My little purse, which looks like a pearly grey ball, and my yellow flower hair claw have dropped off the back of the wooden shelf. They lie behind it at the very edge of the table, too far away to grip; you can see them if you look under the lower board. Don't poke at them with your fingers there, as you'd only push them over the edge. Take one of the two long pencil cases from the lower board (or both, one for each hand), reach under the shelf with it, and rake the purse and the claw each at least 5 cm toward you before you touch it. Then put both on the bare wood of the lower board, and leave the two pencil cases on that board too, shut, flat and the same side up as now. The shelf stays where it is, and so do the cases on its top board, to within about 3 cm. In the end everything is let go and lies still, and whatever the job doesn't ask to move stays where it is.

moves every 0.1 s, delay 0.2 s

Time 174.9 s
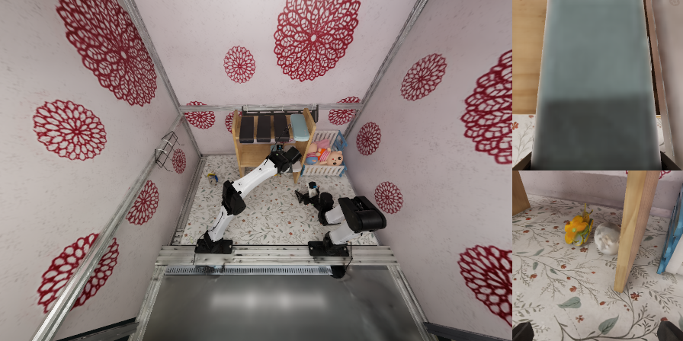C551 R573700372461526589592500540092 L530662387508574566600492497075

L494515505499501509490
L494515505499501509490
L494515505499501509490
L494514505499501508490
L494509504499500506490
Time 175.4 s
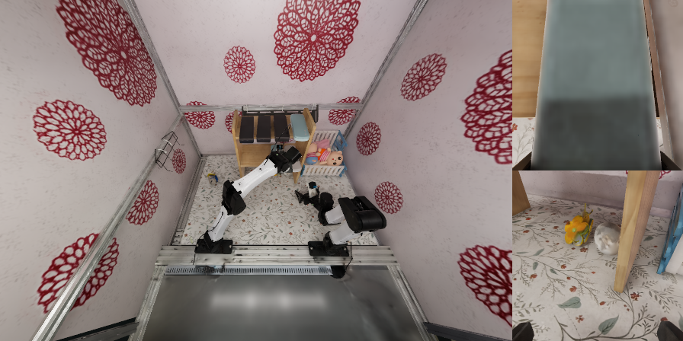C551 R573700372461526589592500540092 L530663387507575566600494496075

L494503503500499504490
L495501501
L496501500
L498500499
hold
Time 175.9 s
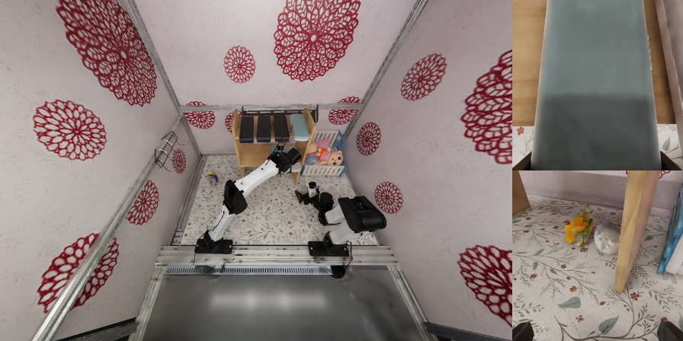C551 R573700372461526589592500540092 L529666388504575566600499496075

hold
hold
hold
hold
L501500500500500499517
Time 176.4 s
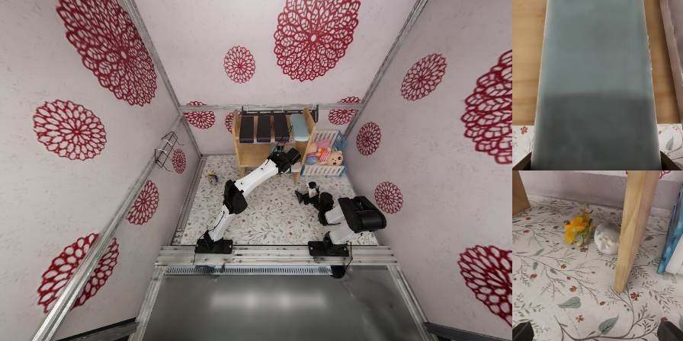C551 R573700372461526589592500540092 L528666388503575566600500496075

L501500500500500499517
L501501500500500499516
hold
hold
hold
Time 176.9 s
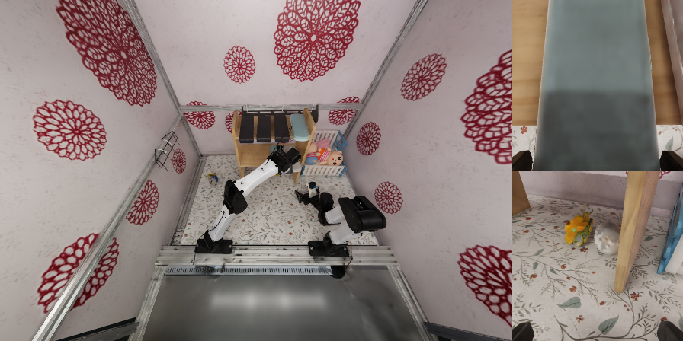C551 R573700372461526589592500540092 L528666388503575566600499497091

hold
L500499489
L500495480
L500487466
L501475457
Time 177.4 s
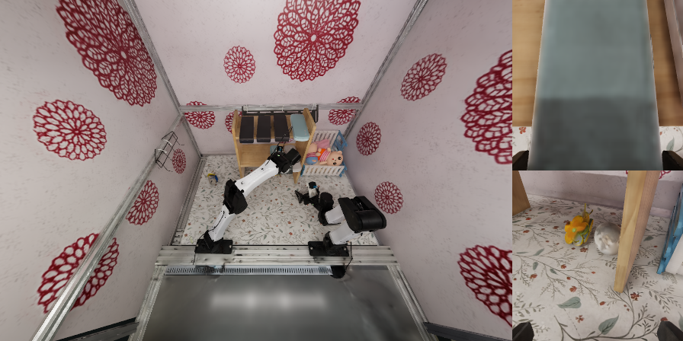C551 R573700372461526589592500540092 L527669387501577564600501497091

L501472461503501498500
L498479460504501498500
L494490460505501499500
L492498456506501500500
L497504463512503496500
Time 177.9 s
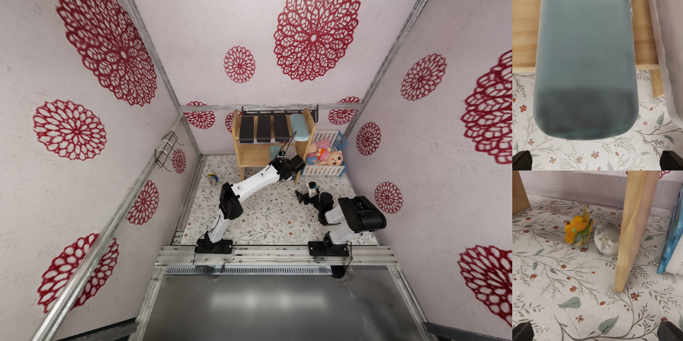C551 R573700372461526589592500540092 L527665373503576565600500495091

L502511471517505493500
L502514481518504492500
L507516494521505490500
L511517503522506489500
L510517505522507490500
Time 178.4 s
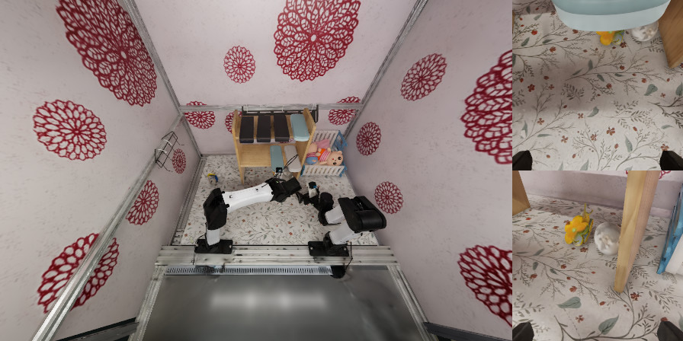C551 R573700372461526589592500540092 L523677359507568573599502489091

L513515510522508490500
L514513513523509489500
L514512515522509489500
L514510521522509490500
L516509527521510490500
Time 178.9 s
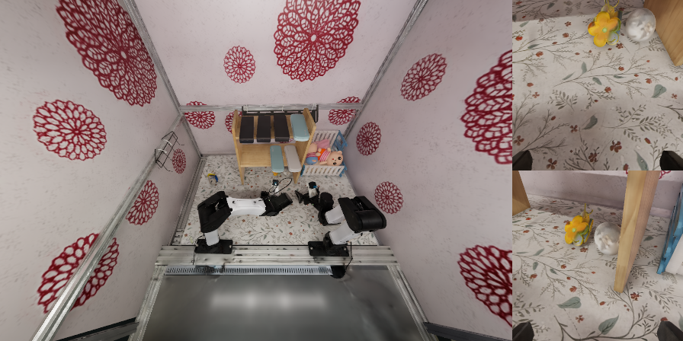C551 R573700372461526589592500540092 L521696361519551584598500478091

L512515533520509492500
L510506525515507494500
L515499527512508494500
L518494531511509494500
L515502539510510496500
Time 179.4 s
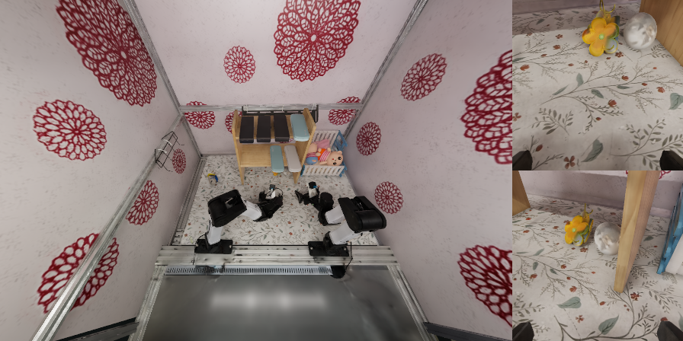C551 R573700372461526589592500540092 L522705372526536590596500473091

L513503530507509498500
L518498530506509497500
L522492533506509496500
L522495539506509497500
L515499531504507499500
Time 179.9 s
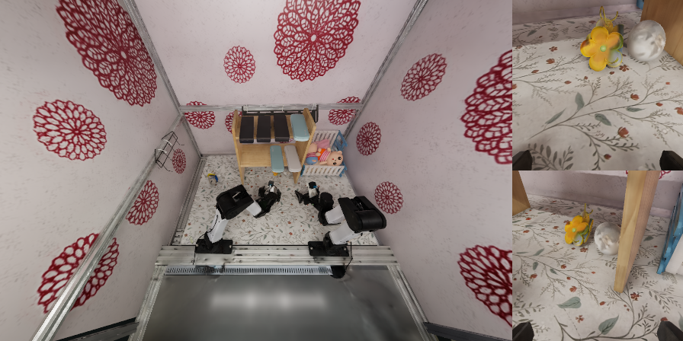C551 R573700372461526589592500540092 L523709384530532590595500469091

L514501525503507500500
L517499520503507500500
L517498521503507499500
L514499519503506499500
L512499515502505499500
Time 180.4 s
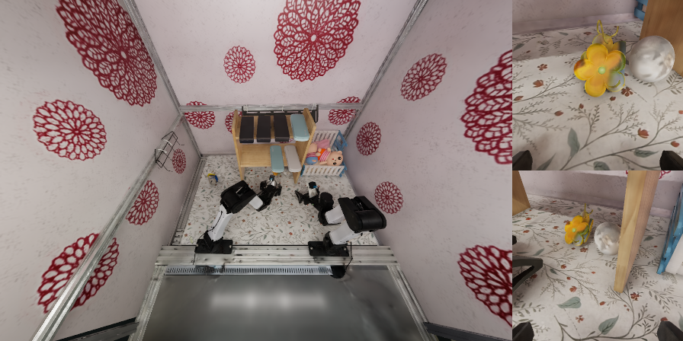C551 R573700372461526589592500540092 L525712396532530590594500466091

L512498512502505500500
L512497510502505500500
L511498510502505500500
L510501510502504500500
L510502510501504501500
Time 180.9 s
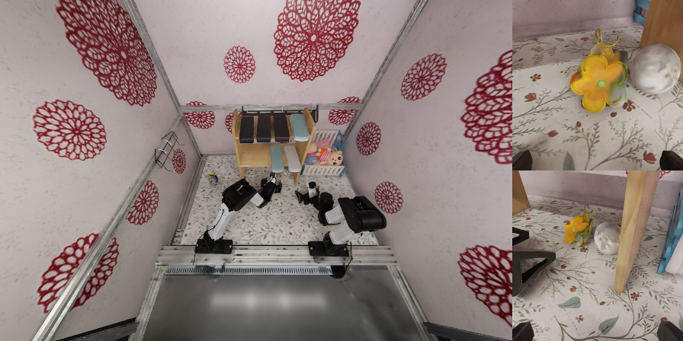C551 R573700372461526589592500540092 L526711400534529589593500464091

L509501508501504501500
L509499505501504500500
L508499503501504500500
L508500501501504501500
L508500501501503501500
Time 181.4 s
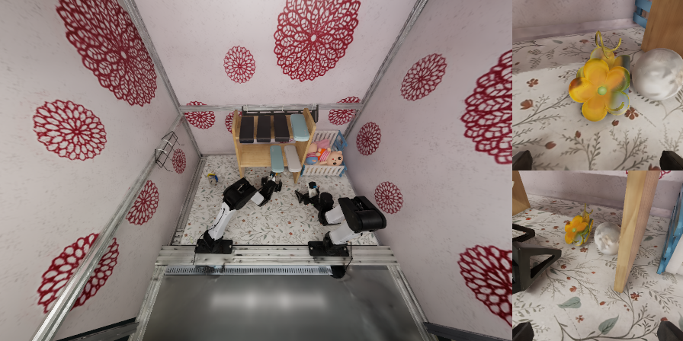C551 R573700372461526589592500540092 L527712403535529589593500464091

L507500502501503501500
L506499501
L504499500
L502499500
L502499500
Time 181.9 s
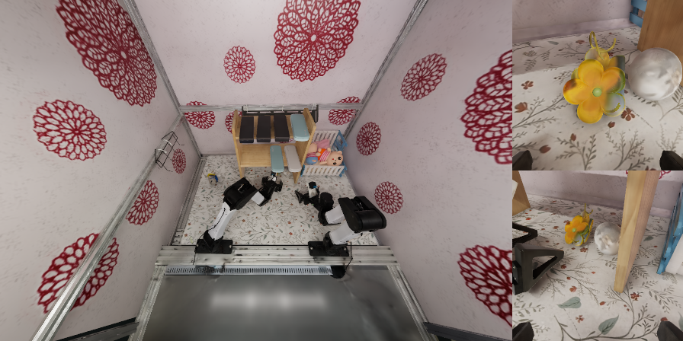C551 R573700372461526589592500540092 L528712403537529589592501462091

hold
hold
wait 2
L503501515500500499495
L505502529500500499495
L504502531500500500493
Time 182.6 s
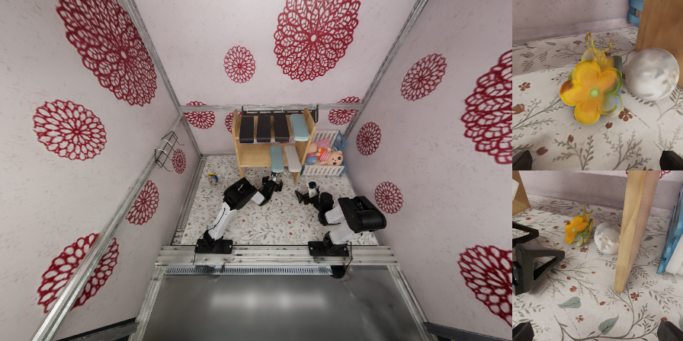C551 R573700372461526589592500540092 L530712405537527589592500461088

L504505532
L507508529498500502500
L509509525498501502500
L507509521497501503500
L504509518497501503500
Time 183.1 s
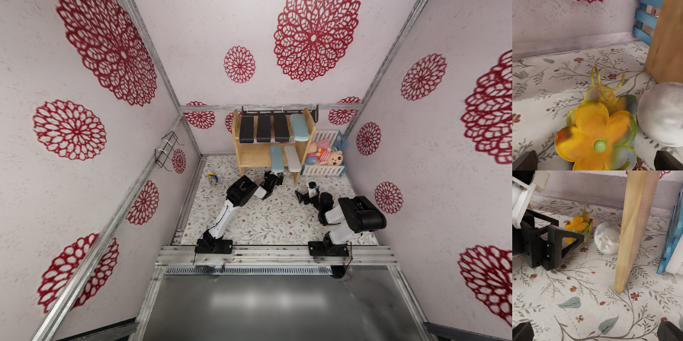C551 R573700372461526589592500540092 L533712418537525590593499462083

L503507515498501503500
L501506511498500502500
L500507508497500503500
L500506505498500502495
L499505503498500502495
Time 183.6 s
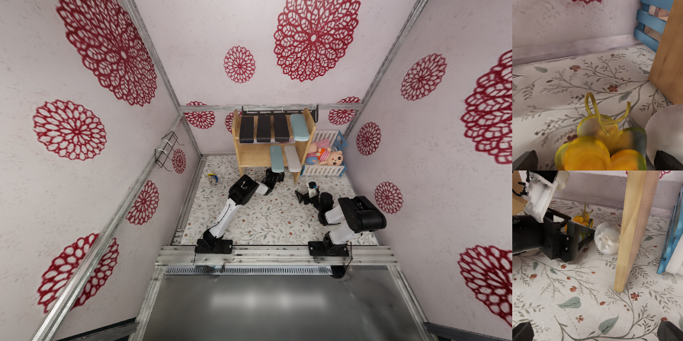C551 R573700372461526589592500540092 L535712423537526589592500462083

L497506501498500502490
L497506501498500501490
L497504501499500501490
L497504501499500501490
L498504500499500501490
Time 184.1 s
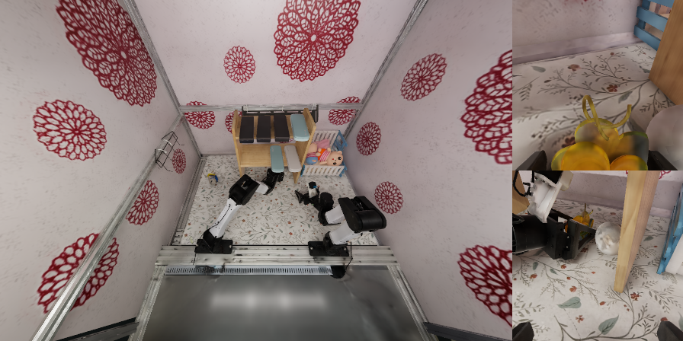C551 R573700372461526589592500540092 L535713424537527589592500461067

L499503500499500501490
L499503500499500501495
L499503500499500501495
L497496494499500501495
L495488488499500501505
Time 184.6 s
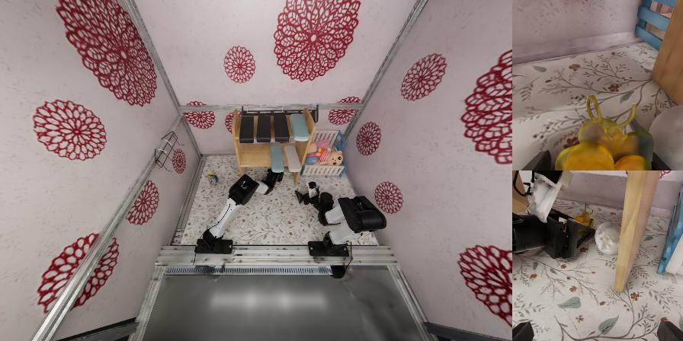C551 R573700372461526589592500540092 L535713424537527589592500461064

L495489488
L496489490
L499489493
L500489494
L500489494
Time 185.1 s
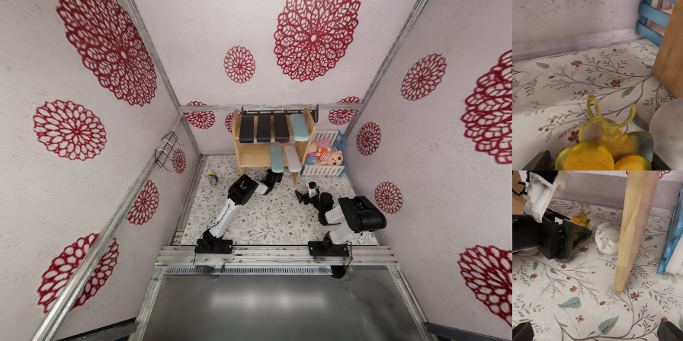C551 R573700372461526589592500540092 L534713423537528589592501461064

L500489494
L501489495
L502490498
L502490500
L502490502502499498500
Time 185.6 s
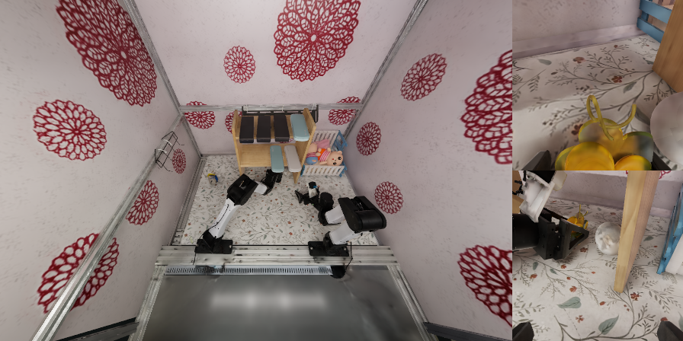C551 R573700372461526589592500540092 L533713421536531588592502461064

L502490502503499497500
L501491502502499498500
L501492502502500498500
L501492501502500498500
L501494501
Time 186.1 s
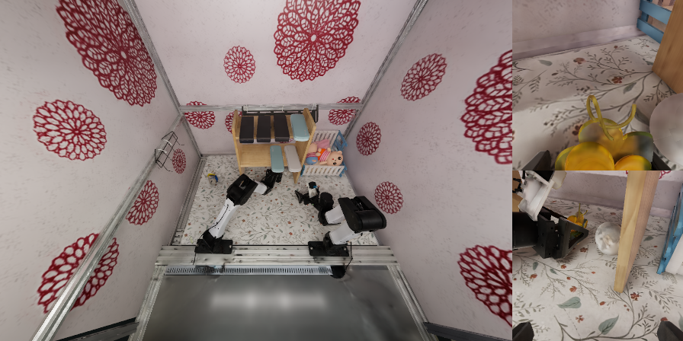C551 R573700372461526589592500540092 L533711422536530588592501461064

L501496501
hold
hold
hold
hold
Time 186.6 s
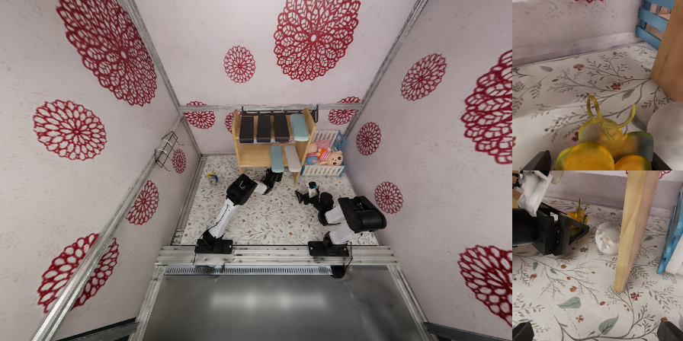C551 R573700372461526589592500540092 L533710422537528589592501461064

hold
L494502486499498500500
L487503473499497500500
L482503462499496499500
L481498461499496498500
L480495463500495497500
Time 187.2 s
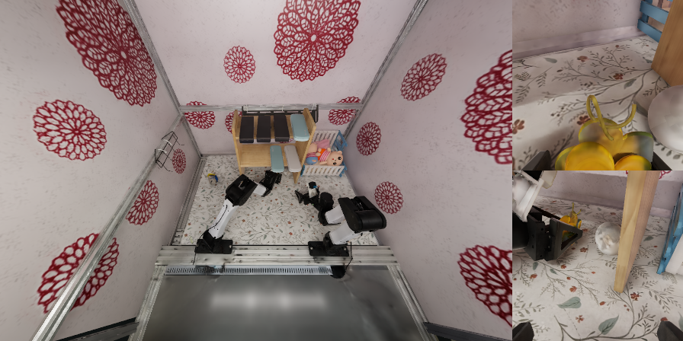C551 R573700372461526589592500540092 L529712414535531588593502463064

L478493464500494496500
L476493465500494496500
L474493466499494497500
L473493467499494497500
L468483466498494497500
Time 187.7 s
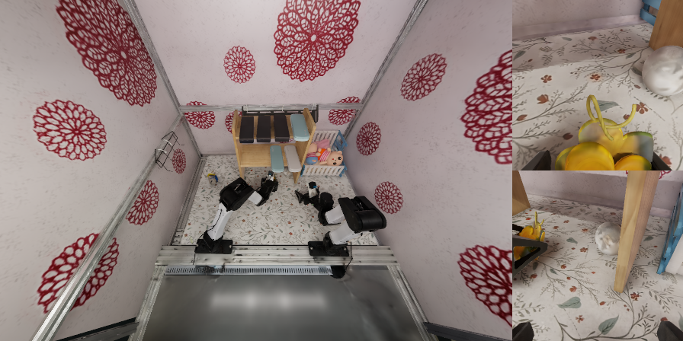C551 R573700372461526589592500540092 L521710398532532589594500467064

L463475463498494497500
L463461468498494497500
L466454474498494499500
L472454480497495501500
L475459482495496505500
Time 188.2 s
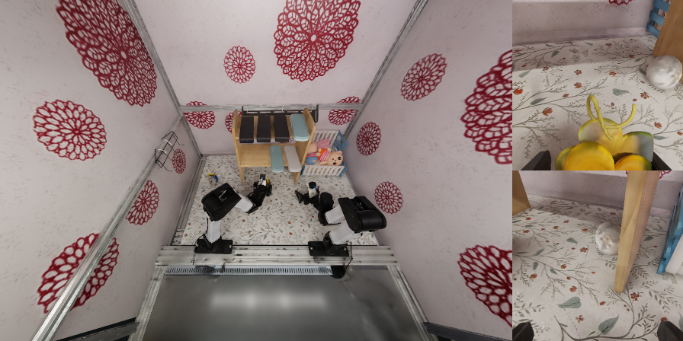C551 R573700372461526589592500540092 L508693385529527592596494472064

L479465485493497508500
L482466488493498509500
L487459497494498509500
L488456504496497509500
L490464523497497509500
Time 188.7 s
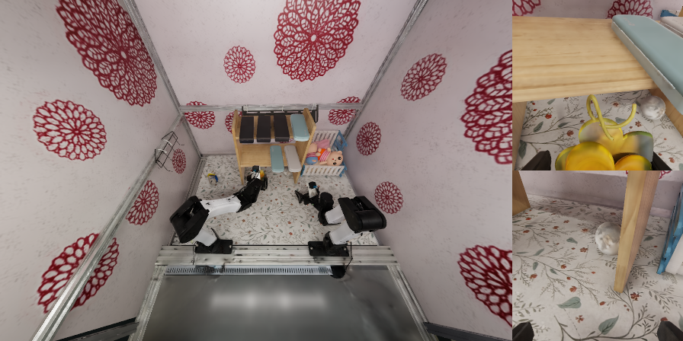C551 R573700372461526589592500540092 L501666381527523593596491474064

L490474538498496510500
L491496548497497511500
L499514549495499510500
L504524547495502510500
L505522547495502507500
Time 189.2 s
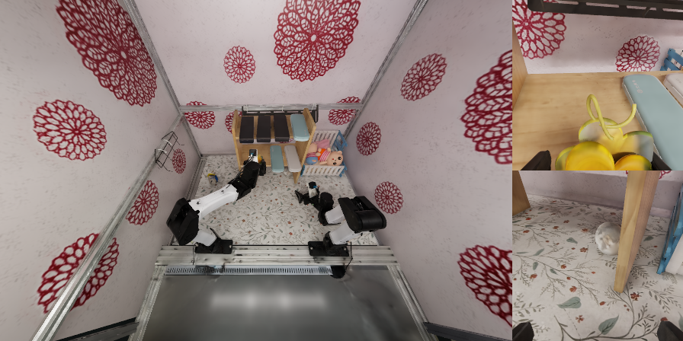C551 R573700372461526589592500540092 L498650394519520596598495481064

L505514548497503505500
L505508549498502503500
L506507550498503502500
L506508549498503503500
L505510545497503503500
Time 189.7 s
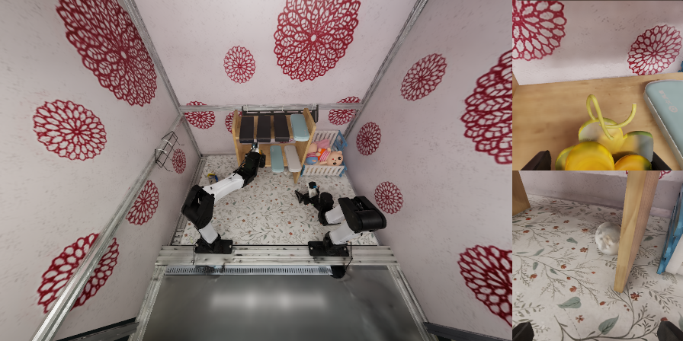C551 R573700372461526589592500540092 L498654413518524595598498482064

L505512534496503503500
L505516528496503503500
L505519524495502504500
L505522524495502504500
L503522522495502504500
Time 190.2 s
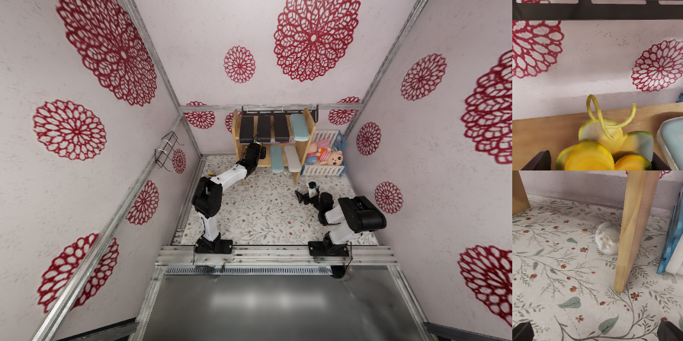C551 R573700372461526589592500540092 L500652424519523596598498481064

L502522518495502504500
L501520516495501503500
L502520515496501503500
L502521515496501503500
L501523515496501503500
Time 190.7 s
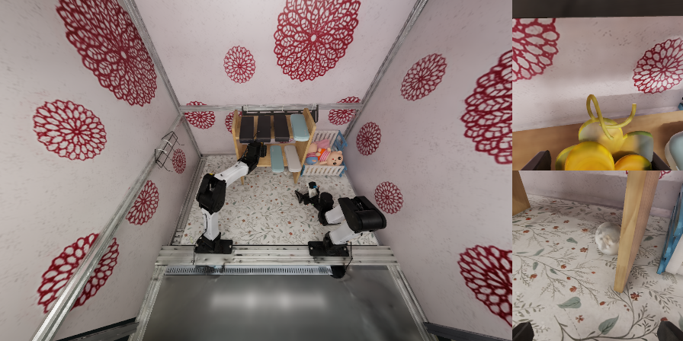C551 R573700372461526589592500540092 L501654429519524595598499481064

L500521513496501503500
L500518511497501503500
L500515509497501502500
L501514509497501502500
L500514509497501502500
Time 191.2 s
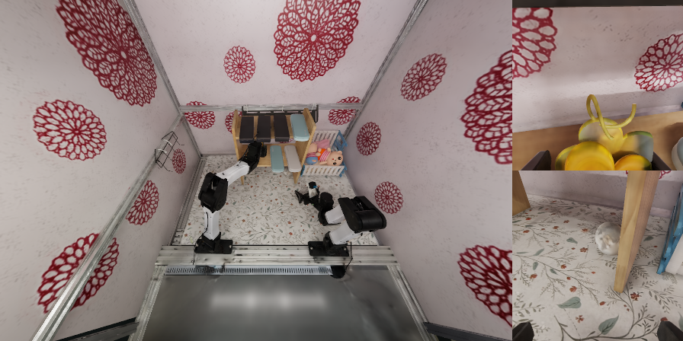C551 R573700372461526589592500540092 L501657430519525595598499481064

L500514509497501502500
L500515506497501502500
L500511503497501502500
L501505501
L501504500
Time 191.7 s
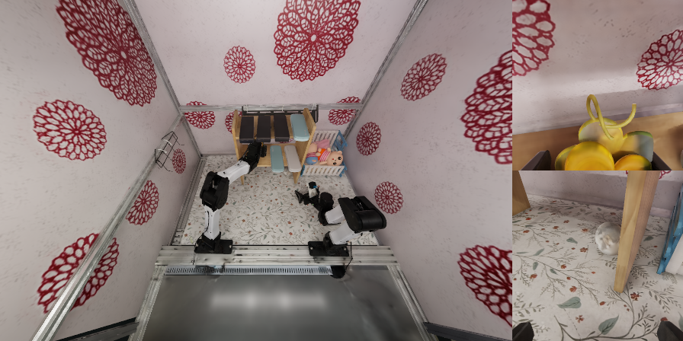C551 R573700372461526589592500540092 L501659433519527594598500481064

L500504500
L499504499
L499503499
L500503499
L499503499
L499503499
L499503499
L500503499
L499503499
L500503499499500501528
L500503499499500501528
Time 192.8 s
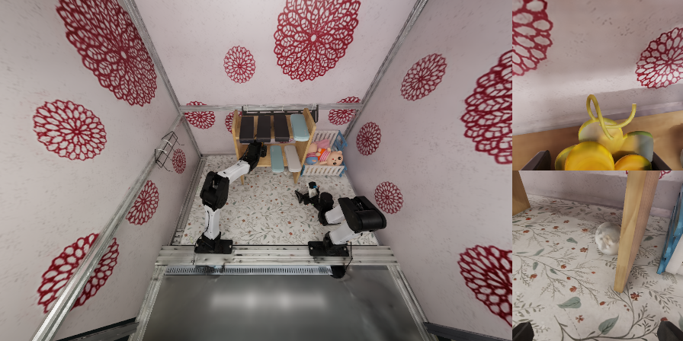C551 R573700372461526589592500540092 L501659433519528594598500480069

L500501500500500500518
hold
L500498501
L500498501
L499495492
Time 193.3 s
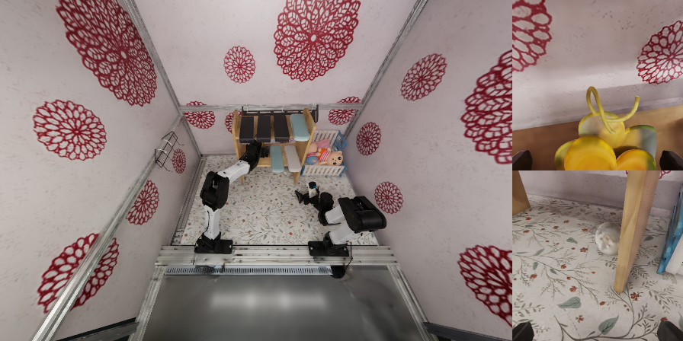C551 R573700372461526589592500540092 L501661432519530594598501480091

L497494483
L495491469
L495477458504500498500
L495475464504500499500
L499474463505500498500
L500477461505500498500
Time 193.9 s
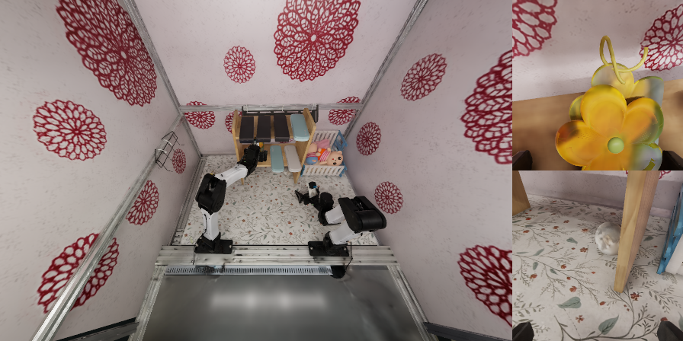C551 R573700372461526589592500540092 L498662422519532593598502479091

L498483456504500498500
L499482454504501498500
L499481454505501497500
L499483453505501497500
L500489453505502497500
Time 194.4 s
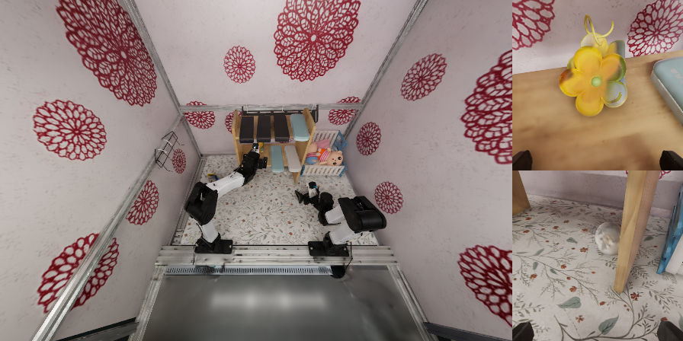C551 R573700372461526589592500540092 L498661407522532592597503476091

L500493454505503497500
L500496455504504498500
L501502458504506498500
L503506461505508498500
L505511463505509498500
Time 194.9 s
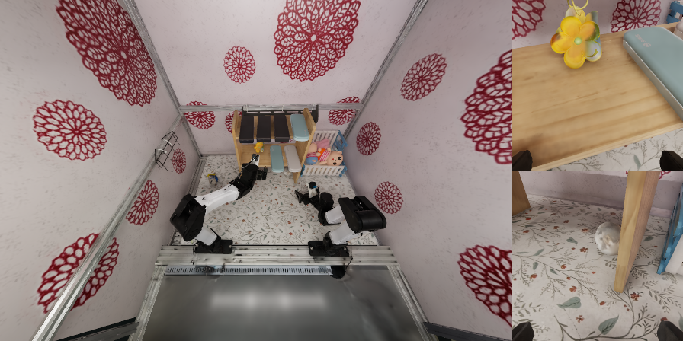C551 R573700372461526589592500540092 L498664389529531591595505468091

L510518471504512498500
L515520478504514497500
L517522483505515497500
L521524490505516497500
L524527496504517497500
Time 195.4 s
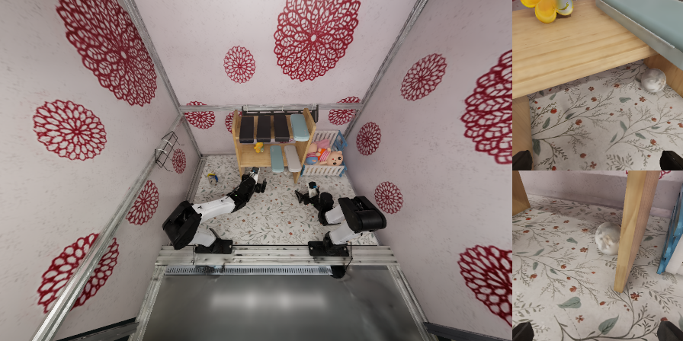C551 R573700372461526589592500540092 L498677378539532586590506457091

L525527500504517496500
L525524503505517495500
L523522507506517494500
L524520509506518494500
L519506505507514494500
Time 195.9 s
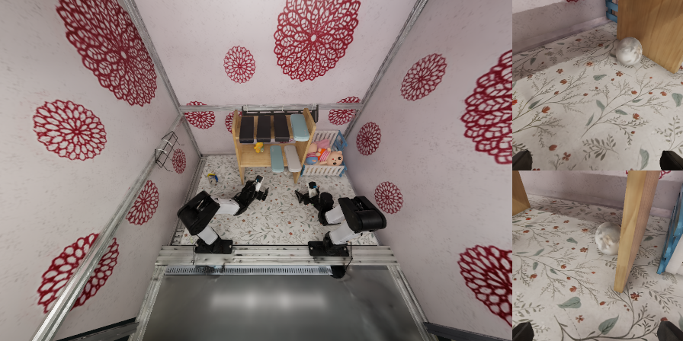C551 R573700372461526589592500540092 L506698378556536575579506439091

L520504507507516494500
L524503512507518493500
L523509515506518494500
L526508521505521494500
L529501524505525494500
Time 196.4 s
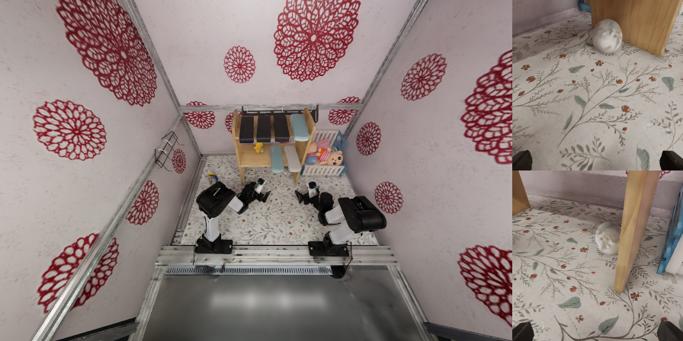C551 R573700372461526589592500540092 L511709383567535566569504428091

L525493520505520494500
L524492521504520495500
L526497520501521497500
L526500525500520498500
L524504528498518499500
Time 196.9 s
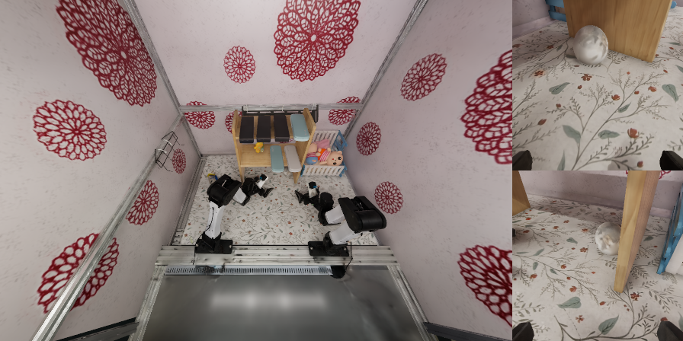C551 R573700372461526589592500540092 L520710394582527550551503414091

L524508525497516500500
L525510523496515501500
L518510514496511501500
L516508509496509502500
L515507508496507502500
